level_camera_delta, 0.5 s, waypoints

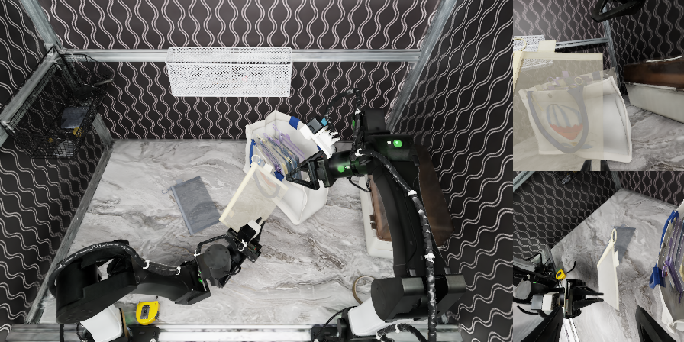R 99 532 429, -82 52 24, 49 43 76, 69. L 13 705 386, 59 2 81, 78 22 -58, 10. Camera 885, 0 78 63, 100 0 0

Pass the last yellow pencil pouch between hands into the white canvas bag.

R500499500500500500501 L503475497505502491490
